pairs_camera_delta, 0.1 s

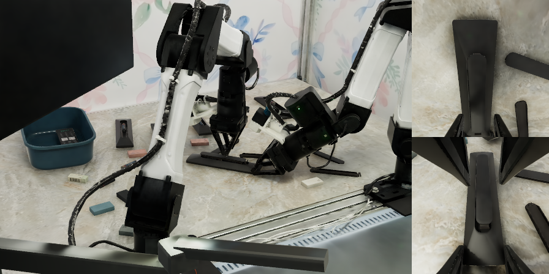R 124 67 1404, -75 45 49, 34 -37 86, 43. L 51 22 1417, -4 89 46, 34 -42 84, 29. Camera 639, 1 -92 -40

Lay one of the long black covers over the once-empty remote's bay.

R: position x=+0 y=+0 z=+0 rotation rx=-0.1 ry=+0.0 rz=+0.0 grip=-11 | L: position x=-5 y=-2 z=+2 rotation rx=+0.2 ry=+0.0 rz=+0.0 grip=+1
